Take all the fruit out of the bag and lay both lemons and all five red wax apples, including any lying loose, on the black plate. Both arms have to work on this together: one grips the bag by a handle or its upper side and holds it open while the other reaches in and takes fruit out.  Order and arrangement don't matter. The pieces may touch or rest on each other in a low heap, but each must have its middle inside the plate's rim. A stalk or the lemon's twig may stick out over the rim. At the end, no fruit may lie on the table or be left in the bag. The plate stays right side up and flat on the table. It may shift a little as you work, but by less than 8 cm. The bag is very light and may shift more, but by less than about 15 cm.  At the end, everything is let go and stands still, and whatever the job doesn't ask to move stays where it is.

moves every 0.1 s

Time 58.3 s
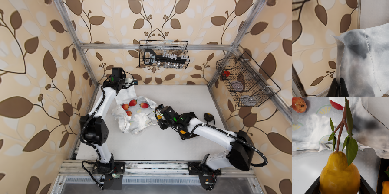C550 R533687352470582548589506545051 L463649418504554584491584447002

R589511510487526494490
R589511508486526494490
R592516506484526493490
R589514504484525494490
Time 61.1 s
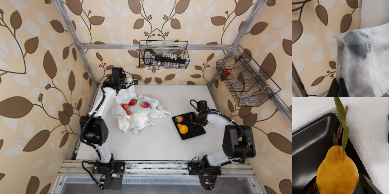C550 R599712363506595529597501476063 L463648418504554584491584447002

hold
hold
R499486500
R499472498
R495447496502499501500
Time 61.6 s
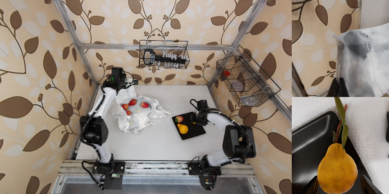C550 R599709363506596527597500476063 L463648418504554584491584447002

R491428494504497501500
R466437493509487504500
R441457490511477506500
R420484488512468508500
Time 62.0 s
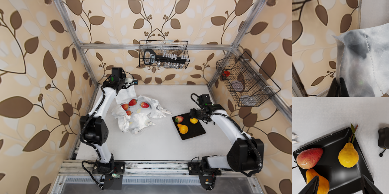C550 R588690363499592539599505490063 L463648418504554584491584447002

R415497492513465510500
R414499499517464511500
R412494507521464513500
R409488512525463514494
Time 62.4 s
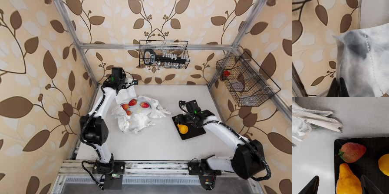C550 R566693359478588542596512524063 L463648418504554584491584447002

R407485513526463515494
R406485513526463516495
R405487512525462516500
R404487510525462516500
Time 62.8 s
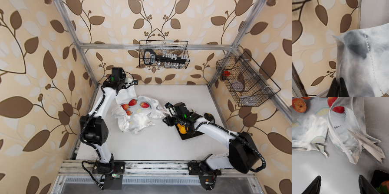C550 R539693360452576544578515560057 L463648418504554584491584447002

R403484509526462516500
R403485513525465516500
R402483519524468517500
R407491527521476516513
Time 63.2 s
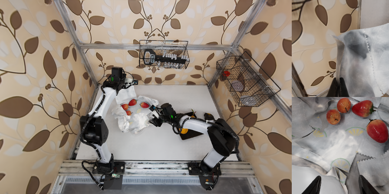C550 R508698363430563533549509587059 L463648418504554584491584447002

R413500529517482514513
R422510531512488511519
R430514532509493509512
R445509526507496508511
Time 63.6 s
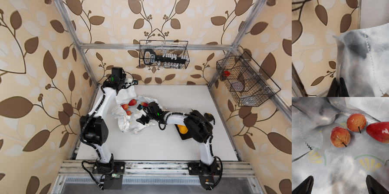C550 R486708373423557529538505592081 L463648418504554584491584447002

R457504519506497507505
R473495510505498506500
R482489506505499506500
R489488502504499505500
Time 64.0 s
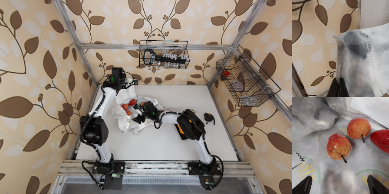C550 R480710376422555528537504593085 L463648418504554584491584447002

R490489501504499505500
R490489501504499504500
R490489501504499504500
R491491501503499504500
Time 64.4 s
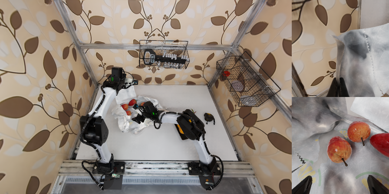C550 R479709376421554529536503593085 L463648418504554584491584447002

R494493501502500503500
R497497501
hold
hold
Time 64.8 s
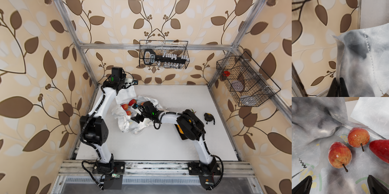C550 R477707376419550530536502593085 L463648418504554584491584447002

R500502500
R500502500
hold
hold
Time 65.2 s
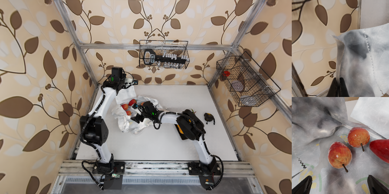C550 R477707376419550530536502593085 L463648418504554584491584447002

hold
R491507503500504499500
R480514506500508499500
R473519509500507499500
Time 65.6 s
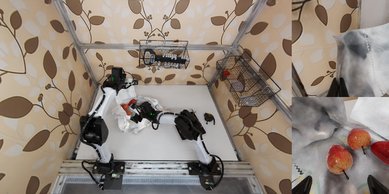C550 R473710377420551533539502592085 L463648418504554584491584447002

R472521511499506500500
R478517514499504500500
R484513515500504500500
R492508510
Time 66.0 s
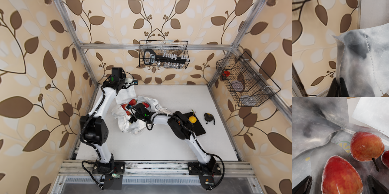C550 R464715381421550536542502591085 L463648418504554584491584447002

R497506504
R500505500498501498460
R502504499498500498460
R502504499499500498460
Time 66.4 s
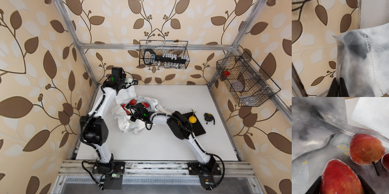C550 R464715382421550537543502590049 L463648418504554584491584447002

R503505499499500498477
R512496494499500498479
R522487490499500499480
R540472479499500498480
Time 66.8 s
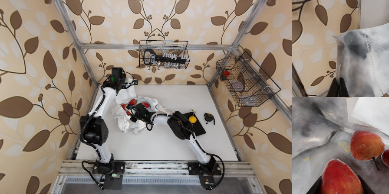C550 R466715379422551536543502590048 L463648418504554584491584447002

R553457473498500497490
R559445467499499496490
R561436467500499497490
R561441465500499495490
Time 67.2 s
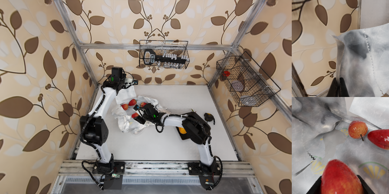C550 R484701369425556535545503590048 L463648418504554584491584447002

R560452461498498494490
R549470467497498493490
R541483472496498493490
R526495482497498494490
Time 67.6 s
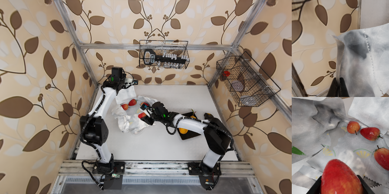C550 R497689361428559535545502589048 L463648418504554584491584447002

R518502487497497495490
R511502492498497497490
R509500494
R507497495
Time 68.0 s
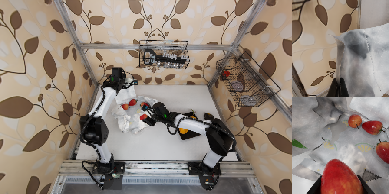C550 R499690359430563533544503590048 L463648418504554584491584447002

R507496496
R506495497
R503494498
R500496499
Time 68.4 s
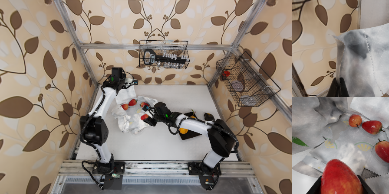C550 R501689358429563532543503590048 L463648418504554584491584447002

hold
hold
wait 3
R512498502
R524497505500500499490
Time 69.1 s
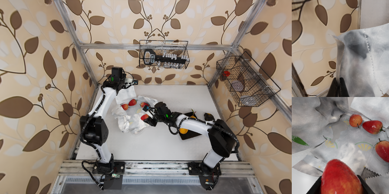C550 R502689358429563531542503591048 L463648418504554584491584447002

R546492509499500497490
R560487512499499497490
R570487510499497496490
R573492506497495495490
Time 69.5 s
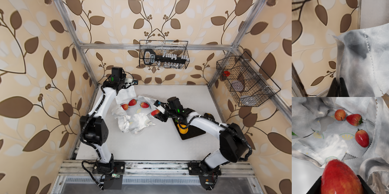C550 R523684365431564535546501589048 L463648418504554584491584447002

R573501502496493494490
R572507500495492494490
R571510499494491494490
R570510499495490495490
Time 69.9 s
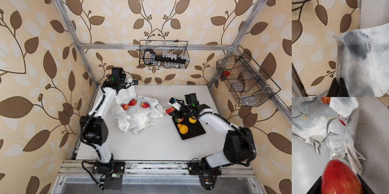C550 R549685370436569533547501588048 L463648418504554584491584447002

R567508501496490496490
R566510503496489497490
R565518502495489497490
R564521502494490497490
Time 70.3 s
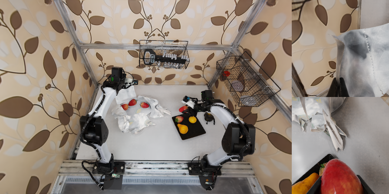C550 R575688375439573531545500589048 L463648418504554584491584447002

R543538497495490499490
R522552494496491500490
R503554491496492502490
R496548493497494503490
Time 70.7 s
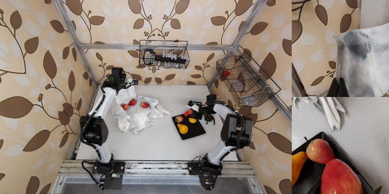C550 R585703374439576524540503591048 L463648418504554584491584447002

R497535500500496503490
R497527502501498503490
R496518502500498503514
R496512499499499503512
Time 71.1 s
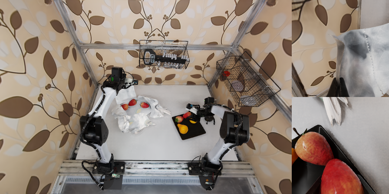C550 R585709374439575525538500592054 L463648418504554584491584447002

R496508498498499503510
R496507496497499503500
R496506495496499503500
R496506495495499503500
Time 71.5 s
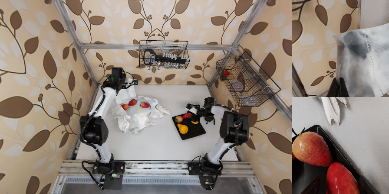C550 R585710375439574526538499593059 L463648418504554584491584447002

R496506495496500503500
R497504496496500502500
R498501497
R499501497
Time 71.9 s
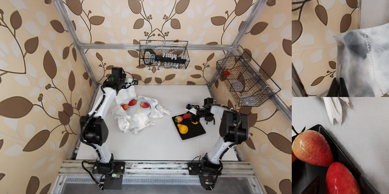C550 R584711374437574524538502593059 L463648418504554584491584447002

hold
hold
hold
R500499501
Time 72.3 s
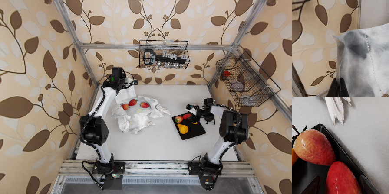C550 R584711374437574523538503593059 L463648418504554584491584447002

R500499502
R501499502
R501499502
R501499502
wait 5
R503488499
R507476497
